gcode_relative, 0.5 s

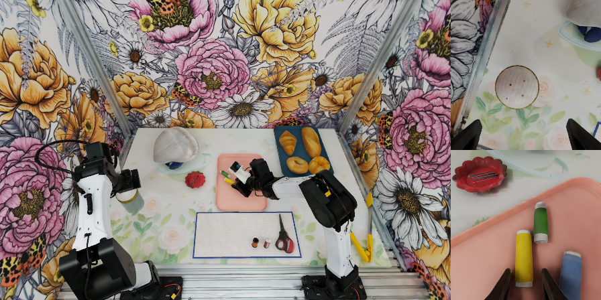R 404 11 21, 43 65 -63, 84 -55 0, 33. L 285 420 194, 38 13 -92, 34 -94 0, 92. Camera -131 53 886, 65 0 -76, 0 -100 -1

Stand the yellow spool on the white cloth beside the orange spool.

T1 G91 G1 X0.5 Y0.7 Z-2.5 A0.0 B0.0 C0.0 S29.0
T2 G91 G1 X0.0 Y0.0 Z0.0 A0.0 B0.0 C0.0 S93.0
